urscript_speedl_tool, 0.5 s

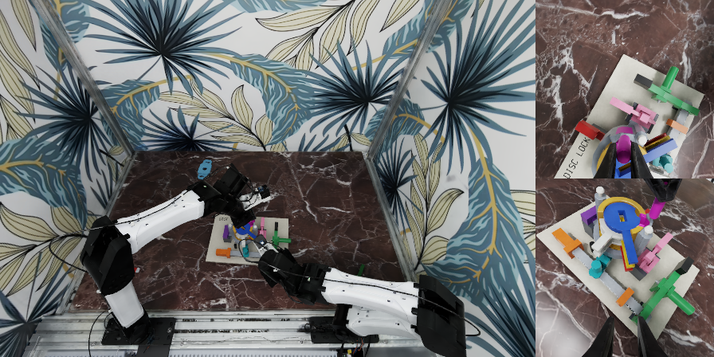R 11 783 301, -36 69 63, 77 -17 62, 22. L -45 747 427, 47 85 22, 42 -1 -91, 12. Camera 890, 1 79 62, 100 -1 0

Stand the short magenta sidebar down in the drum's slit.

speedl(in_tool([0.000, 0.000, 0.000, 0.00, 0.00, 0.00]), a=5) # right
rq_move(192) # right
speedl(in_tool([-0.013, 0.001, 0.015, -0.01, -0.04, -0.01]), a=5) # left
rq_move(255) # left
